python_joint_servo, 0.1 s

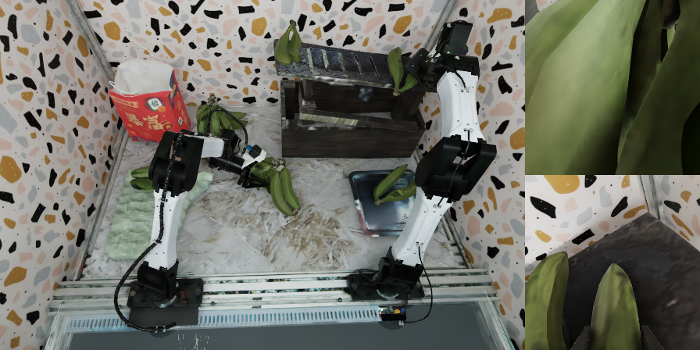R joints -16 118 127 -44 -4 26, 557 -443 316, 80 -14 -58, -43 -81 -40, 35. L joints -19 136 88 -37 74 78, 350 11 51, -30 -92 -27, -95 27 12, 61. Camera -179 46 851, 56 -2 -83, -3 -100 0
right.servo_j([-0.273, 2.064, 2.221, -0.775, -0.073, 0.455])
right.gripper.move(0.035)
left.servo_j([-0.338, 2.369, 1.533, -0.653, 1.293, 1.362])
left.gripper.move(0.061)

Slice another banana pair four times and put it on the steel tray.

right.servo_j([-0.042, 2.033, 2.218, -0.864, -0.012, 0.559])
right.gripper.move(0.028)
left.gripper.move(0.054)
